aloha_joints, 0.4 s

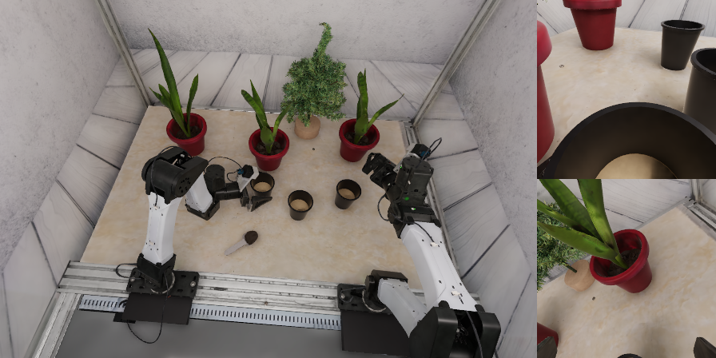R joints -1 53 35 -8 0 30, 328 -312 225, 90 -3 -43, -24 -86 -45, 95. L joints -22 125 34 75 47 10, 332 36 55, 32 -93 -18, -94 -33 2, 95. Camera -174 -5 881, 55 3 -84, 7 -100 1
[-0.391, 2.187, 0.596, 1.311, 0.825, 0.175, 1.00, -0.023, 0.921, 0.615, -0.139, 0.001, 0.518, 1.00]

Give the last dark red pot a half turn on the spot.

[-0.393, 2.197, 0.594, 1.312, 0.827, 0.192, 1.00, -0.023, 0.921, 0.615, -0.139, 0.001, 0.518, 1.00]
